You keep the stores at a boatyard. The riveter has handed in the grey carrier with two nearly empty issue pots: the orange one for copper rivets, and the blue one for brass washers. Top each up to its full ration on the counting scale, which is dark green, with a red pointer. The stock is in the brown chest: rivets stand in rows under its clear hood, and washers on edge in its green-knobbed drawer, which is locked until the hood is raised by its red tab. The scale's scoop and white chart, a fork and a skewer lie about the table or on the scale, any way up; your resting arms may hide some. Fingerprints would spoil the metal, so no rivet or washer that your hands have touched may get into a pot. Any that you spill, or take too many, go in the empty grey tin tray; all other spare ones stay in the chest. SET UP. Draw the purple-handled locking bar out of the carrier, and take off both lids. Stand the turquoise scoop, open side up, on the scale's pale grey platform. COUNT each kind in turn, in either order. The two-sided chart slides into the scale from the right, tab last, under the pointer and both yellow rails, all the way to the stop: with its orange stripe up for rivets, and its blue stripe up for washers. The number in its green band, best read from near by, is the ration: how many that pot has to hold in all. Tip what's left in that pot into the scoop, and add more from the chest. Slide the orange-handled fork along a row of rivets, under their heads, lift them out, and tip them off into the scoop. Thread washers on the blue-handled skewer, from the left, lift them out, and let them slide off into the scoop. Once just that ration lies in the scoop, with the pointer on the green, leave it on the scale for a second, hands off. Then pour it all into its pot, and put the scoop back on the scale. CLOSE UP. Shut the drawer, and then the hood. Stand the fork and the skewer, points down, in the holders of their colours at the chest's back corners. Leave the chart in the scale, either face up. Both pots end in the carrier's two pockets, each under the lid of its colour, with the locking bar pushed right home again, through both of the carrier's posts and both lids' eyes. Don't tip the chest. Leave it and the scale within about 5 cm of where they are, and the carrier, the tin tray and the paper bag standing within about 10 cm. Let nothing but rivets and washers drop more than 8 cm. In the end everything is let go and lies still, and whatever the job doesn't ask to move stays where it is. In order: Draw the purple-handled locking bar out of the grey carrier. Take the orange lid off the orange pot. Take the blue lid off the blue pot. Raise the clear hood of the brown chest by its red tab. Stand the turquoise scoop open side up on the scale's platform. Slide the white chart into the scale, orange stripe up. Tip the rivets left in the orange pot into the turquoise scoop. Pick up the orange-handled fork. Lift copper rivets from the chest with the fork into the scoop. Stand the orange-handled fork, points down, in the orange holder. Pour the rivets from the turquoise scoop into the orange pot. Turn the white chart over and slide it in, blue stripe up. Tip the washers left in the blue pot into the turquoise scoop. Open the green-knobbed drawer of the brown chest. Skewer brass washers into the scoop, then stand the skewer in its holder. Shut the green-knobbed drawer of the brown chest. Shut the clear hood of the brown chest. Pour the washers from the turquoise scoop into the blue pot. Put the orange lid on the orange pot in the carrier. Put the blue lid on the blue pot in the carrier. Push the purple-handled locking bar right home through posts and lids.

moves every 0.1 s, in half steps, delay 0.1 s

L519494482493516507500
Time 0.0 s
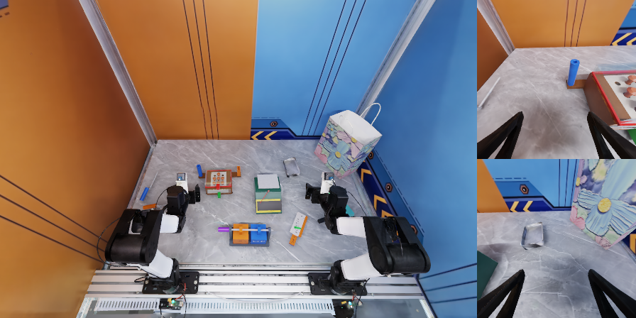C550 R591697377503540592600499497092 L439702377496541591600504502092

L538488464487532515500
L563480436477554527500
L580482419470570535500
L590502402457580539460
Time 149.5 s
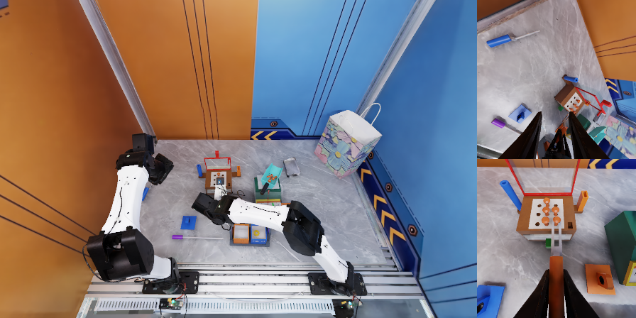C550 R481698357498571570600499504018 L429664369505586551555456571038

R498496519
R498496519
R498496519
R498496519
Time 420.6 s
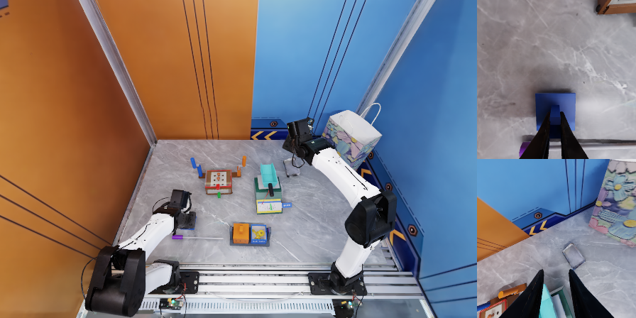C550 R559656403513564576591523465035 L444714338500594534600500498012

L541414490500502500490
L574404473494502499490
L588400462488498500490
L602402449488494500490
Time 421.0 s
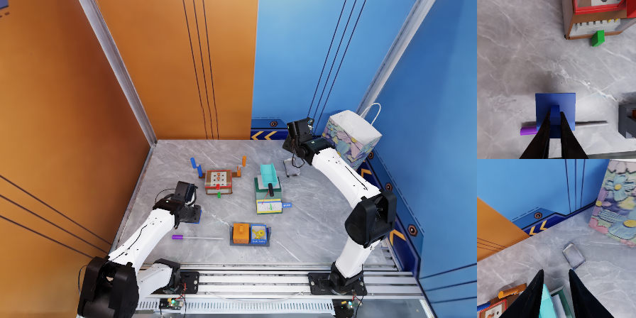C550 R559656403513564576591523465035 L454699339505593536600498491012

L605412442486490501490
L609440435482484504490
L612456439482480504490
L617464444483476507490
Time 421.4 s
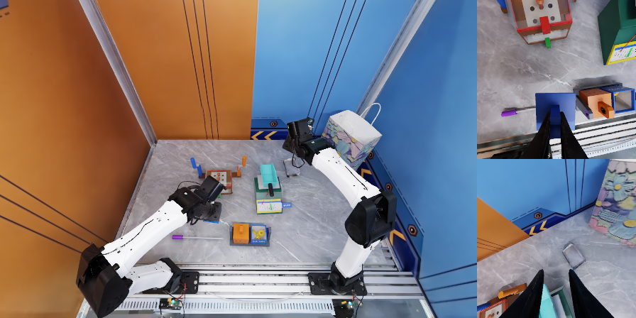C550 R559656403513564576591523465035 L477684332511594532598494484012

L620464449486474511490
L624480459496472513490
L625498465507470515490
L591530478513472512490
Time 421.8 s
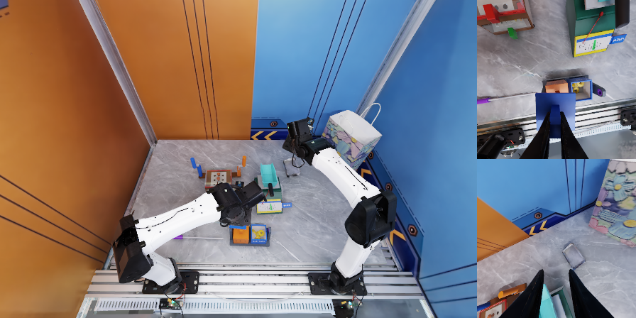C550 R559656403513564576591523465035 L503678324509596526599495486012

L564550493518476509490
L528556507516480507490
L515556513515484503490
L511558512511488504490
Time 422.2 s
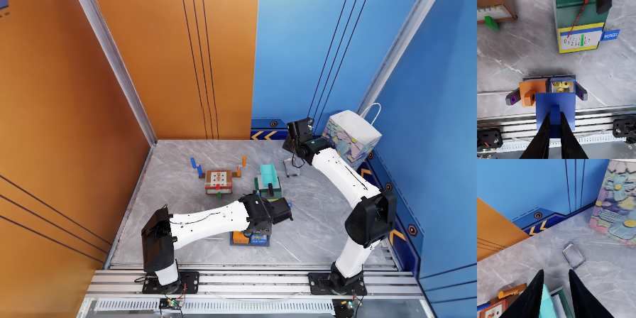C550 R559656403513564576591523465035 L516686321504595530600498493012

L512558510509490504490
L510540508509494504490
L503524505507494505490
L493512506507496505490
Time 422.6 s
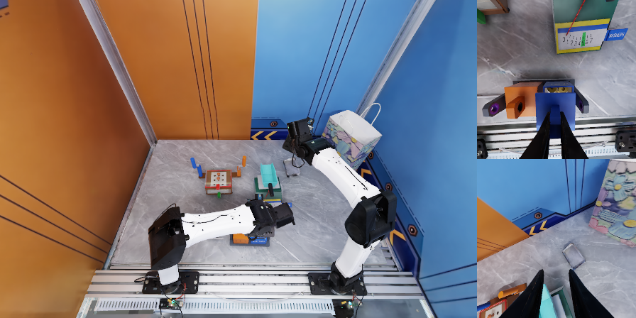C550 R559656403513564576591523465035 L519692321504595531600497495012

L489508504507496507490
L487510505506496507490
L484510503506496509490
L486510503506496507490
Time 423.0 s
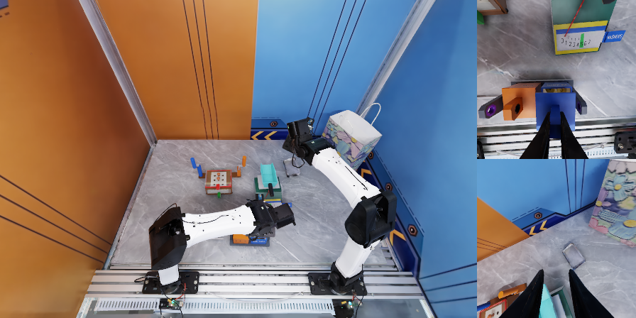C550 R559656403513564576591523465035 L519692322504595532600497496012

L490508502504498507490
L494506501
L496502501
hold
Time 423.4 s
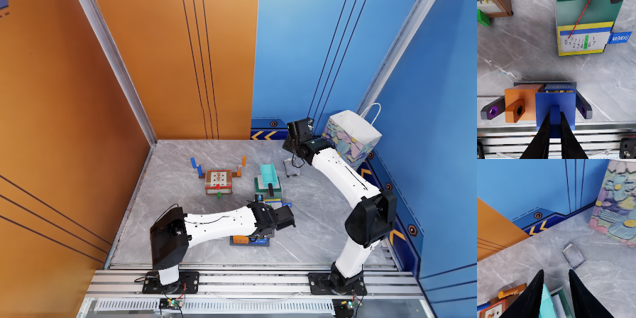C550 R559656403513564576591523465035 L518694322501594534600500497012

hold
hold
hold
hold
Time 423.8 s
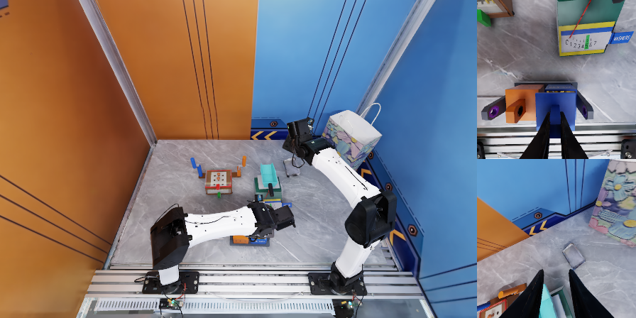C550 R559656403513564576591523465035 L518694322501594534600500497012

hold
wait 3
L512512498
L522526498
L520526498
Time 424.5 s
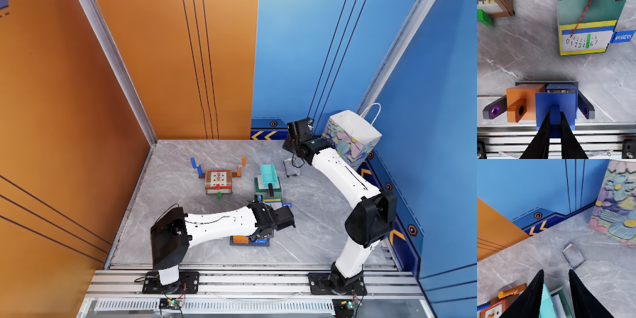C550 R559656403513564576591523465035 L518694322500594534600501497012

L516522501
L511510504
L507506503
L507506503
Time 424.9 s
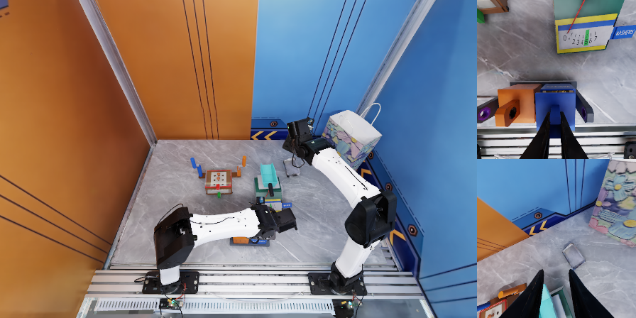C550 R559656403513564576591523465035 L519696321500594534600501496012

L507506503
L504506501
L502506502
L500506500
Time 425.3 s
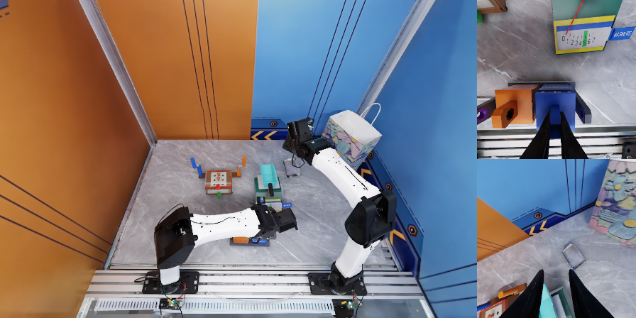C550 R559656403513564576591523465035 L520697322501594534600500497012

L498504500
hold
L498502498
hold
L498504498
L498506500
L498508500
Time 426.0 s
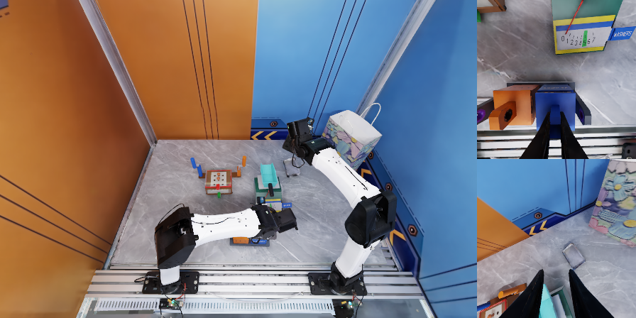C550 R559656403513564576591523465035 L520697322501594534600500497012

L500508500
L502506500
L504506501
L504508501
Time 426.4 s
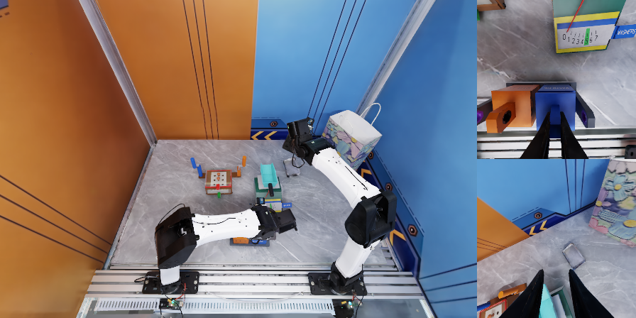C550 R559656403513564576591523465035 L520698322501594534600500497012

L504512501
L502510500
L502506498
L500504498
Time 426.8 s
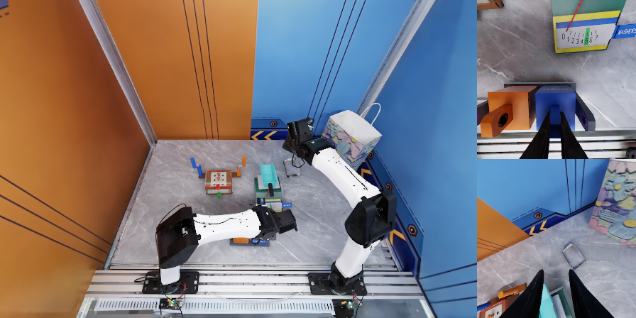C550 R559656403513564576591523465035 L521699322501594534600500497012

L500504498
L500506498
L500504498
L498504498
L498504498
L498504498500500502514
L498504498500500502506
L498504498
hold
L504494501
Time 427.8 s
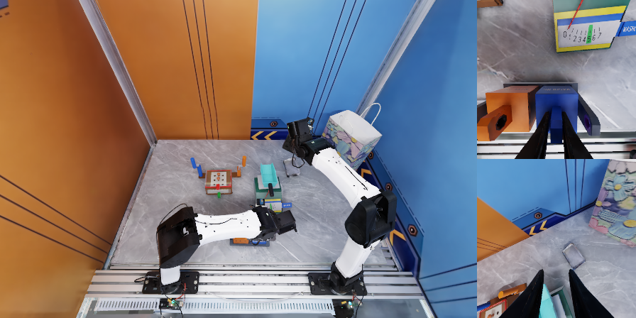C550 R559656403513564576591523465035 L520701322500594534600501497017

L502494502
L502494502
L502494502502500498515
L502494502500500498515
L502494502500500498509
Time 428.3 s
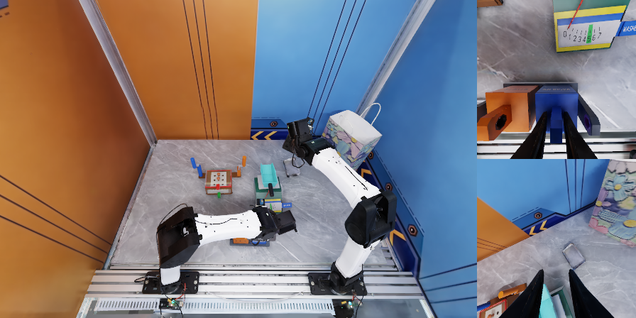C550 R559656403513564576591523465035 L520701322500594534600501497027

L502494502
L502494502
L502494502
L504482497
L502470491
L502460487
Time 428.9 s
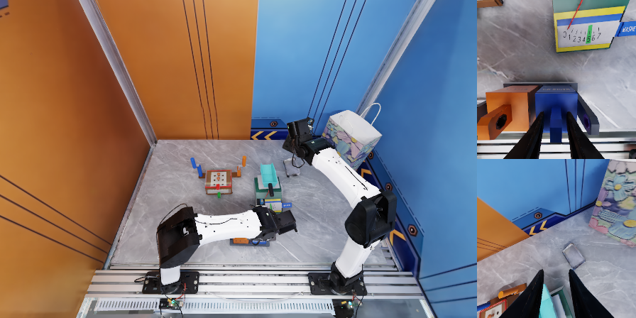C550 R559656403513564576591523465035 L520700322500594534600501497032

L499456484
L492444479500502500500
L485432478500504500500
L463428487499516504500
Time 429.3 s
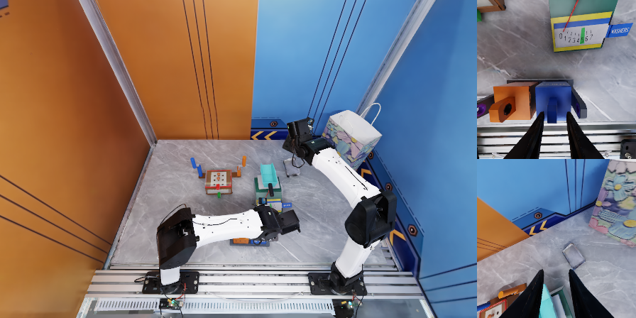C550 R559656403513564576591523465035 L521695320500594534600501496032

L442432497498526509500
L406438501493550518500
L380446504487570525500
L362474495480586533511
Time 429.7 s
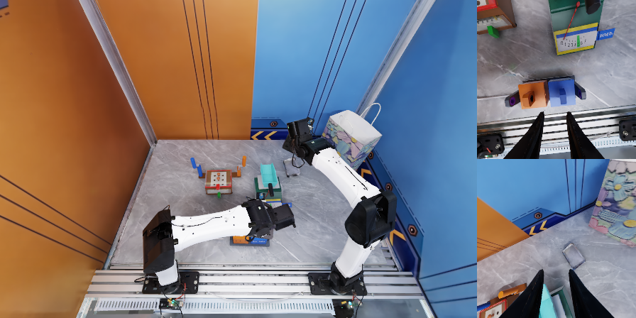C550 R559656403513564576591523465035 L511682320503594534598504479032

L362496483474596534511
L365520476470598533506
L369528475465596528500
L374522481467590519500
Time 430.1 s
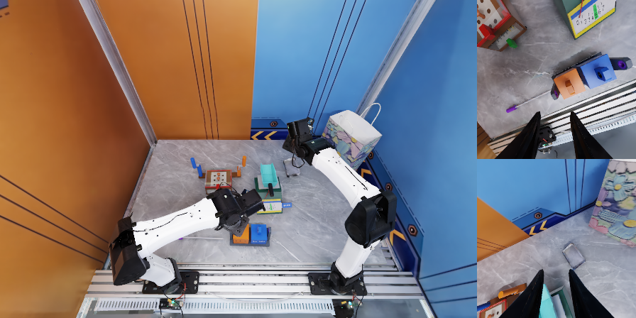C550 R559656403513564576591523465035 L491681321500597524584513447042

L378516484470586512500
L381512485477582507500
L381512487480578504500
L386522490484576503500
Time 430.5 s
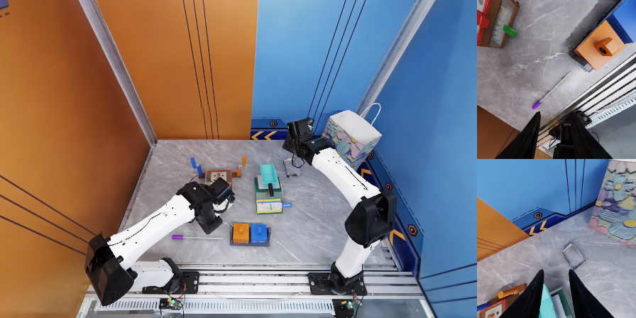C550 R559656403513564576591523465035 L466682322498599513560511421042

L393532493486576503500
L398554492486578503500
L403568495488580502500
L415584495490580500500
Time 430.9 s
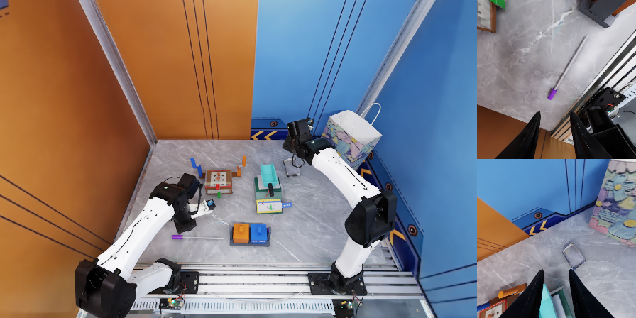C550 R559656403513564576591523465035 L447687322496600507540508409042

L424594499491578498500
L445582503495570495500
L461568510499560494500
L484540513503544493500
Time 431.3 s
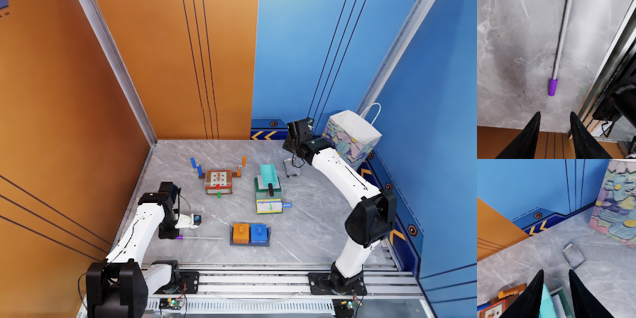C550 R559656403513564576591523465035 L433700320494600499514500401042

L498524511503530493500
L507512507503518493500
L508510500501510494500
L509510496499506494500
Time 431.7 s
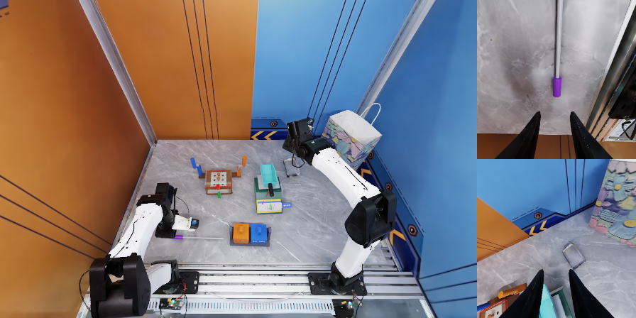C550 R559656403513564576591523465035 L431703322494600502500502400042

L509510494499504494500
L509510494496504493500
L507506496499502494500
L506504499
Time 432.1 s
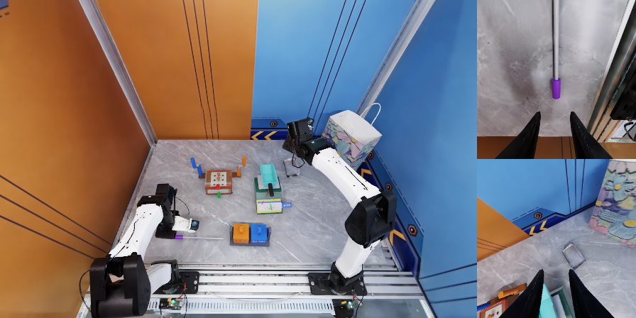C550 R559656403513564576591523465035 L431704322495600502498502400042

L506502499
hold
hold
hold
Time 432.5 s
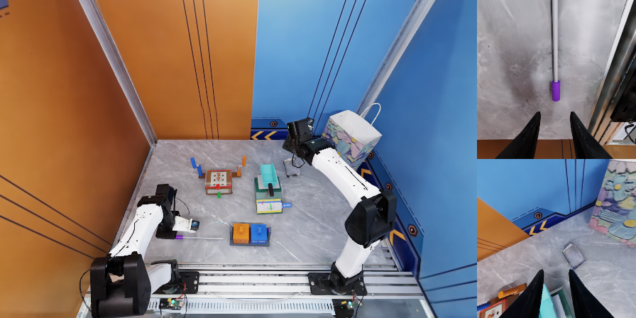C550 R559656403513564576591523465035 L432704322497600501497501400042

hold
L500512500
L500526500
L500538500
L499540504500500498500
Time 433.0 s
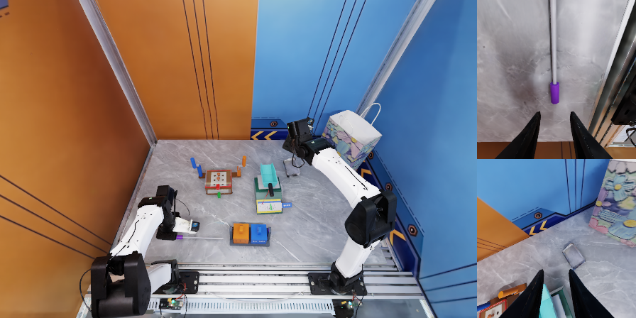C550 R559656403513564576591523465035 L432708321497600501497501400042

L500540508
L498538511
L498536509
L496534511
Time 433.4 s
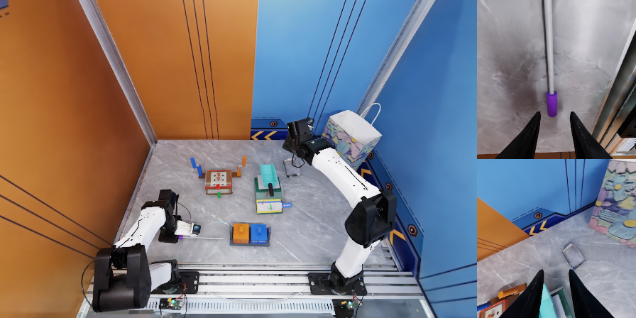C550 R559656403513564576591523465035 L432713320498600499497499400042

L496534511
L496534511
L498522509
L498512509
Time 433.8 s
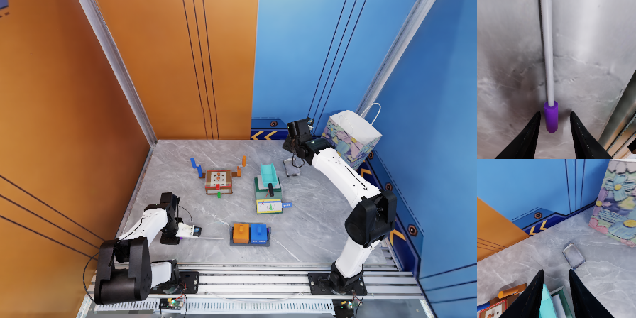C550 R559656403513564576591523465035 L432719320498600500498499400042

L498502509
L497502505
hold
hold
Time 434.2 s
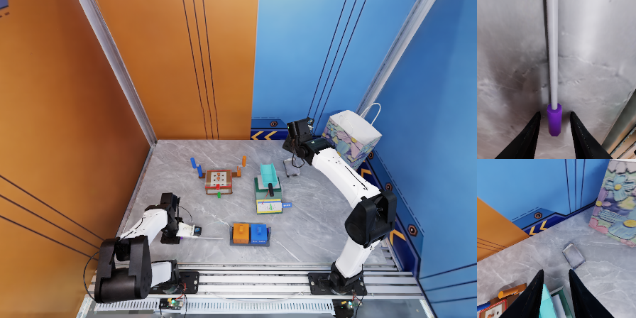C550 R559656403513564576591523465035 L432719322498600502498501400042

L498502498500500500460
L500502498500500500460
L500500498500500500479
L500500498500500500485
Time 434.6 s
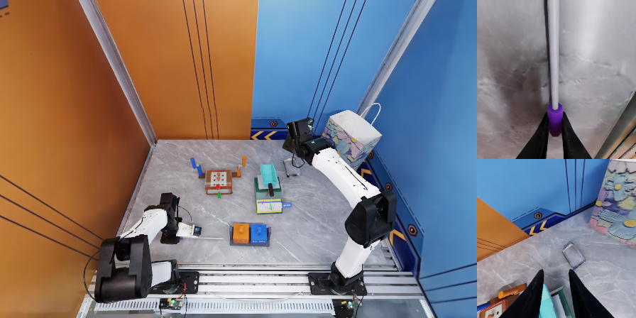C550 R559656403513564576591523465035 L432720322498600501498501400016

L500500498500500500485
L500500498500500500485
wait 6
R488510472495488497500 L500478498
R475520446493476493500 L500456498
R461534398485456489500 L498426502
R445528368485440487500 L495402513504500499490
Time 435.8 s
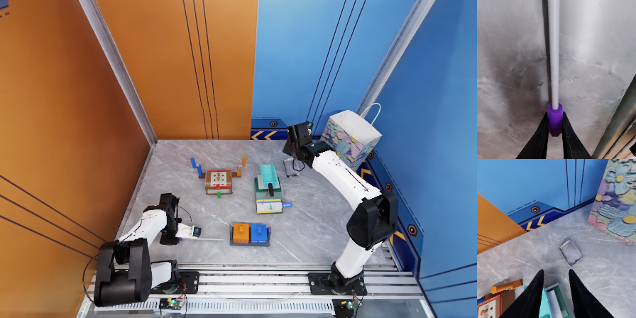C550 R559661398511568573593518468035 L432717320498600501497501400016

R433526350485428487500 L488388521508500498490
R430530347483422485500 L485386517510500498490
R432544344480420482500 L506420507501502496490
R435556338475420478500 L528454498493504495490
